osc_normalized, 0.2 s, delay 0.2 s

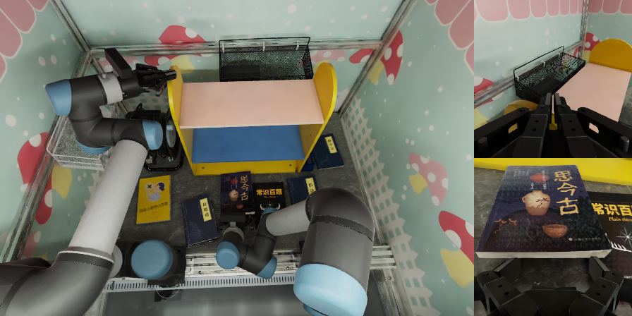R 175 10 41, 64 -18 -75, -8 -98 17, 85. L 465 213 555, 56 -77 -29, -81 -59 -1, 4. Camera -103 46 1075, 48 -3 -88, -4 -100 1

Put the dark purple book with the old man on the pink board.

[0.001, -0.001, 0.004, -0.031, -0.164, -0.045, -1.00, -0.001, -0.003, 0.000, 0.000, 0.000, 0.000, 0.91]
